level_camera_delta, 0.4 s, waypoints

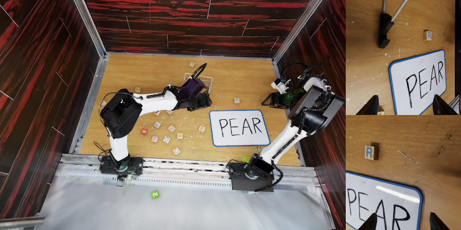R 497 807 484, -45 87 20, 89 45 7, 64. L 155 767 465, 61 73 32, 78 -62 -10, 62. Camera 889, 0 89 46, 100 0 0

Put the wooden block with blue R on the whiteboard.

R409505550472507462492 L318521495479496559501
